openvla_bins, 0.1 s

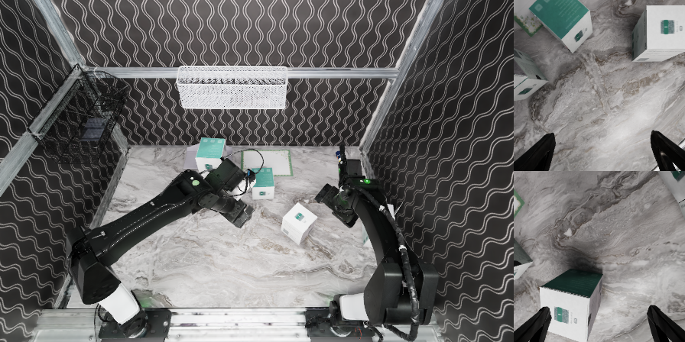R 251 128 847, -4 33 94, 76 62 -19, 92. L -60 114 780, 30 30 91, 74 53 -41, 92. Camera 895, 1 -63 -78

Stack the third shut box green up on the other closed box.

116 127 127 121 126 130 255 116 126 124 128 127 125 255
